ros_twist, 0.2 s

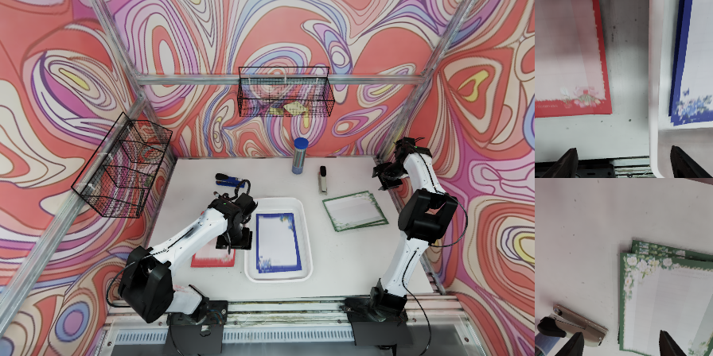R 457 -417 137, 28 8 -96, -93 -24 -30, 59. L 190 175 113, -1 0 -100, -5 -100 0, 71. Camera -123 64 882, 64 0 -77, -1 -100 0

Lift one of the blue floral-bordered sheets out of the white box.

right_twist: {linear: {x: 0.000, y: 0.000, z: 0.000}, angular: {x: 0.00, y: 0.00, z: 0.00}}
right_gripper: {position: 0.059}
left_twist: {linear: {x: -0.012, y: -0.117, z: -0.013}, angular: {x: -0.01, y: 0.00, z: -0.01}}
left_gripper: {position: 0.077}
